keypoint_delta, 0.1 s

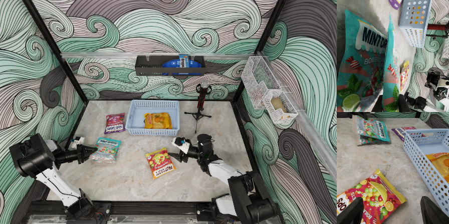R 20 761 387, -89 29 36, 34 -13 93, 66. L -418 844 411, 82 37 43, 32 -93 19, 13. Camera 912, 0 77 64, 100 0 0

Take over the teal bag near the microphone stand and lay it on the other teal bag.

R499499500501506498502494505 L500508500495512499503487505
